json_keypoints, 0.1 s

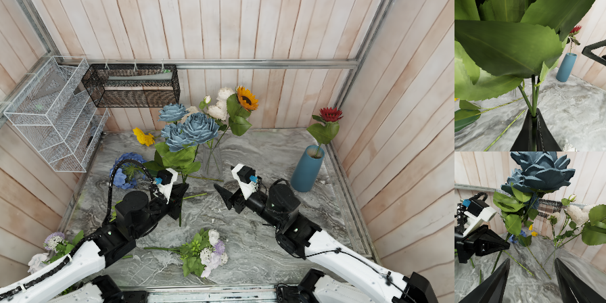R 261 -51 316, 68 73 -2, 73 -68 8, 70. L 272 76 258, 77 -60 -22, -60 -80 4, 6. Camera -117 -42 901, 63 -2 -77, -3 -100 0
{"right": {"points": [179.3, -139.1, 318.7, 227.8, -20.7, 312.2, 293.7, -81.2, 319.3]}, "left": {"points": [179.4, 147.7, 284.2, 264.3, 65.9, 258.2, 279.7, 86.2, 257.1]}}

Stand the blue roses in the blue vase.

{"right": {"points": [177.7, -137.6, 327.3, 224.1, -18.3, 321.9, 291.3, -78.3, 327.1]}, "left": {"points": [181.8, 143.0, 308.0, 270.8, 62.4, 298.3, 282.8, 78.3, 297.5]}}
